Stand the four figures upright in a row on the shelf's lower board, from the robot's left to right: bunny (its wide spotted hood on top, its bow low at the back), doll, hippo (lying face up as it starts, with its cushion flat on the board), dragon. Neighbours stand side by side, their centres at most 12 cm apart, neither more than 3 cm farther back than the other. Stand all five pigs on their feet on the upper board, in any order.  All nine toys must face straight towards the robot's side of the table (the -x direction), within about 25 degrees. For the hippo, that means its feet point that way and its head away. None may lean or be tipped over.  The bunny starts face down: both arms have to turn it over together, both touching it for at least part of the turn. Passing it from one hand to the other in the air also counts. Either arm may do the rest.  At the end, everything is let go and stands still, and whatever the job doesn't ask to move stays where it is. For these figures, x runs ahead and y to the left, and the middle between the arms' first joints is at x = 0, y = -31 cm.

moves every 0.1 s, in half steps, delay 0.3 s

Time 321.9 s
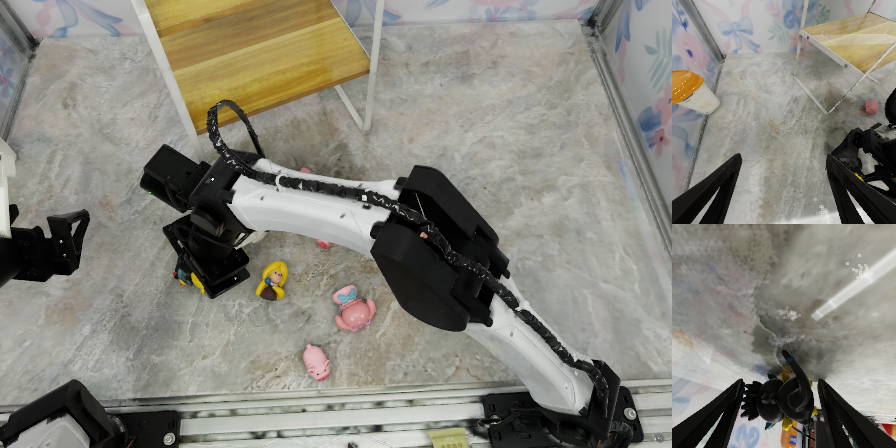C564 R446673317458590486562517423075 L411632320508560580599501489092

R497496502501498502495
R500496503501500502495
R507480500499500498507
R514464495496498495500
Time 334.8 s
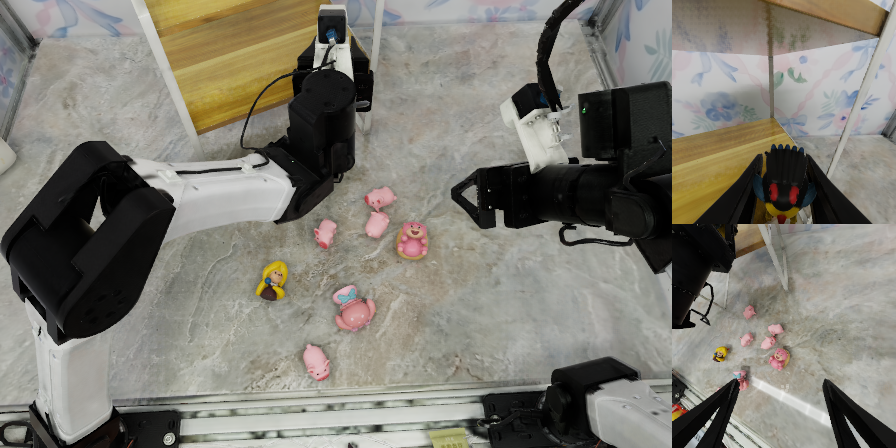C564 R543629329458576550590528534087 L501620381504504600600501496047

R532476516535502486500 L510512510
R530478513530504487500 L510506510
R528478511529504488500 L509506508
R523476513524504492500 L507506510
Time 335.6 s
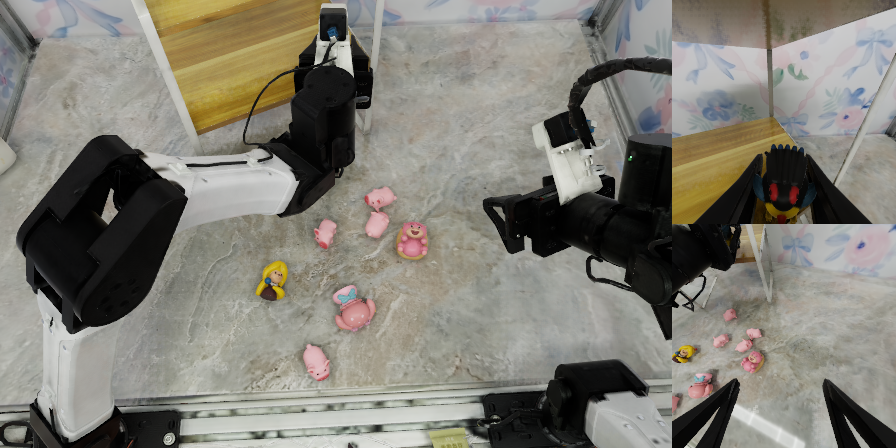C564 R553629328467566567592507539087 L501623384504504600600502496047

R514474512519504495500 L501490502
R510474513518502497500 L500492500
R510474513516502498500
R508474511516502498500
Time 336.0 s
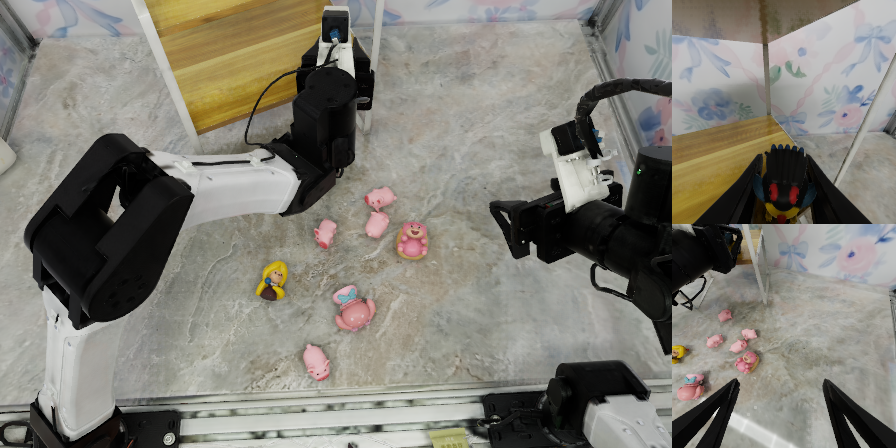C564 R555629327469564571593503538087 L502624384506505600600502494047

R506474511514502499500
R503478510512502499500
R503486508507502500500
R504492505
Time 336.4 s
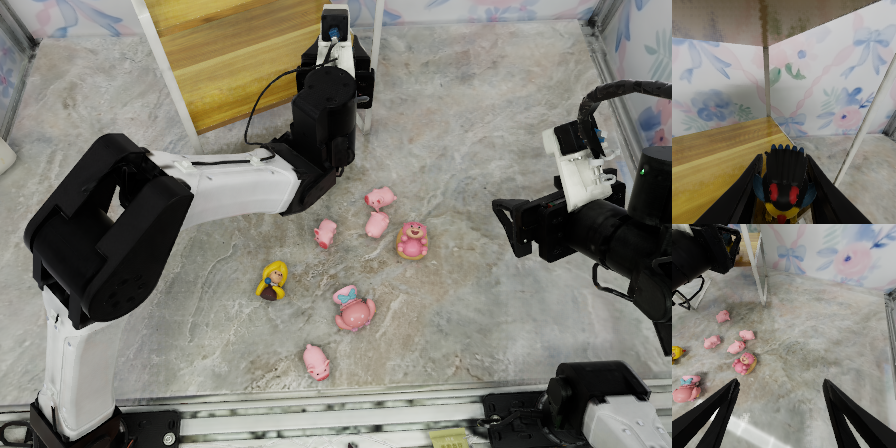C564 R556628328470562573593501537087 L502624384506504600600501494047

R504496502
hold
hold
hold
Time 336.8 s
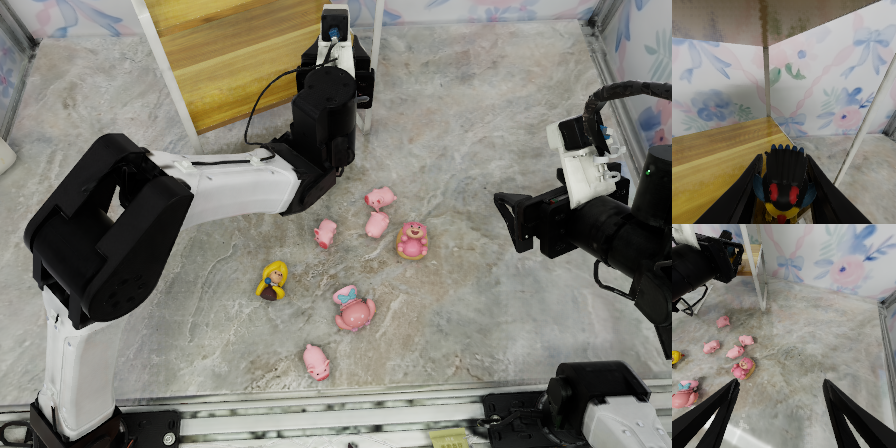C564 R556626329470559575593500537087 L502624384506504600600501494047

hold
L499500498500498500514
L497500500500498500513
L500500500500500500508
hold
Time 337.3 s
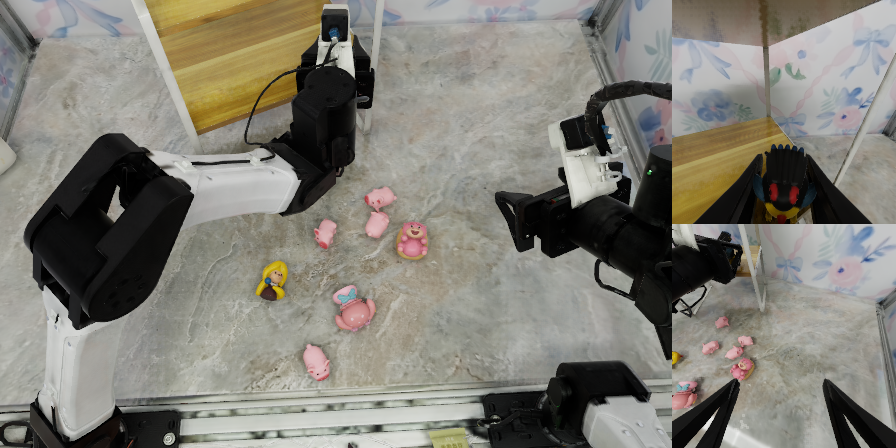C564 R556626329471559575593499537087 L502624384506504600600501494049

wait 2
R495510504491510504495 L498496481500498500500
R490520507480522507495 L498492464502498499500
R470532510467532513494 L493490438
R457538513459538516494 L492486410
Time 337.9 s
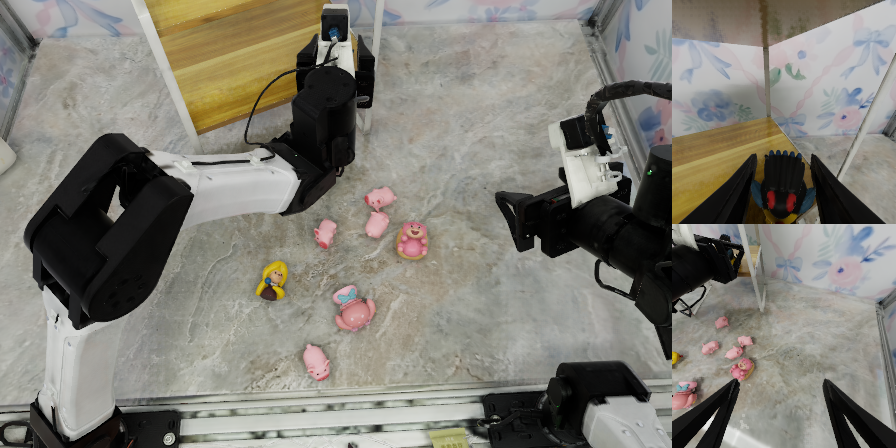C564 R556626329471559576593499536086 L502624384505504600600501494059

R447530510461540515494 L484474399498504497500
R445522507465542514494 L470468402494506495500
R446516501471538512494 L460472415491508494500
R442516496472536509494 L452492421486508495500
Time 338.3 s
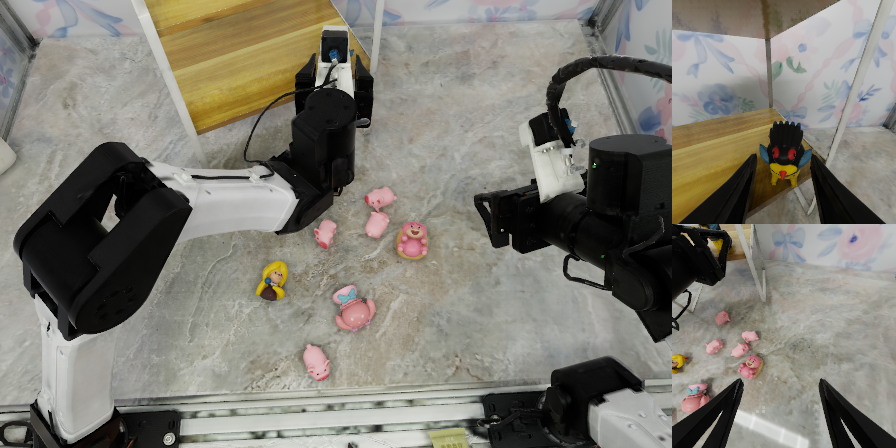C564 R549633330474570567595508529077 L502627376505506600600503495059

R440514493473532508494 L452516424483510501500
R432518489470528507494 L454534420478512504500
R450514490476524505494 L466532435481512505500
R449516486475522504494 L461532439480514503500
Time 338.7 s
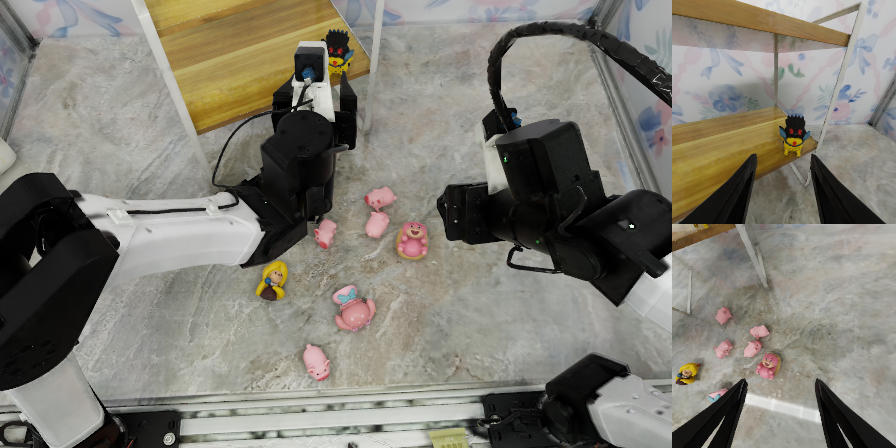C564 R538638330478580556598515516069 L495621363508508599600499492059

R445518484474520502494 L454536440478516504500
R431522479470518503494 L439546433475518507500
R448518482474516502494 L452540446478514507500
R451518479474516502495 L445542454475514507500
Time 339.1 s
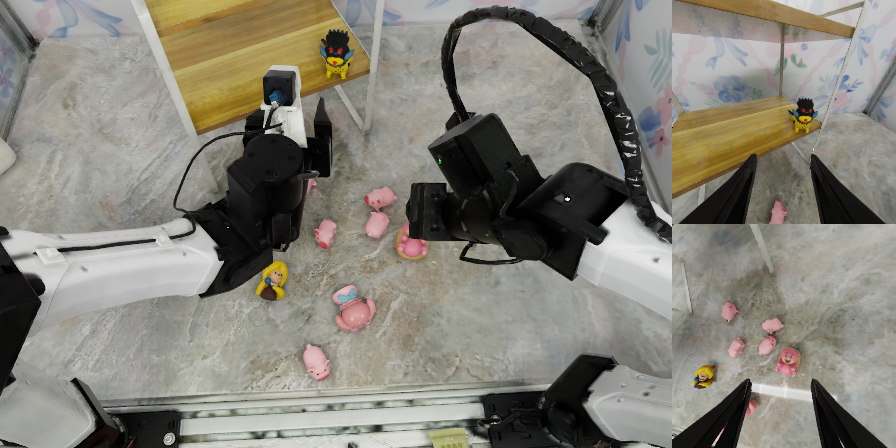C564 R527642329480586546598519507060 L488623354512515598599499488059

R446520476471518502500 L440552455472514506500
R432524474467518503500 L424562447467516510500
R446522476471516502500 L442552454473514508500
R448524472473518501500 L445550454471516505500
